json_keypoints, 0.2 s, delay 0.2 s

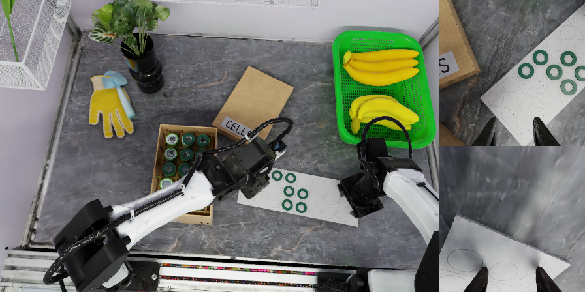R 217 -298 18, -10 0 -100, -91 -41 9, 50. L 265 -33 103, 31 -40 -86, -78 -63 1, 37. Camera 43 53 901, 34 2 -94, 6 -100 0
{"right": {"points": [228.0, -297.8, 137.7, 248.1, -283.5, 15.2, 184.9, -311.9, 21.3]}, "left": {"points": [227.6, 15.6, 206.7, 242.5, -50.9, 103.8, 287.3, -14.8, 103.0]}}

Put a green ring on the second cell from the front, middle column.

{"right": {"points": [226.0, -297.1, 135.5, 244.6, -282.6, 12.8, 181.1, -310.7, 19.7]}, "left": {"points": [244.7, -45.8, 157.4, 260.5, -116.8, 57.6, 306.8, -81.8, 56.9]}}
